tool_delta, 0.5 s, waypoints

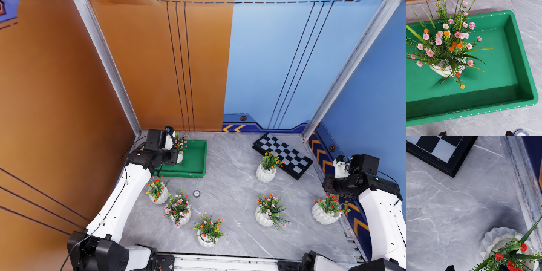R 512 651 317, 18 89 43, 94 -3 -35, 34. L -149 594 446, 15 75 64, 98 -1 -21, 43. Camera 852, -1 73 68, 100 1 0

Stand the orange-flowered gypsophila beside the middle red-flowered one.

R516400531511509492502 L500500500500500500501
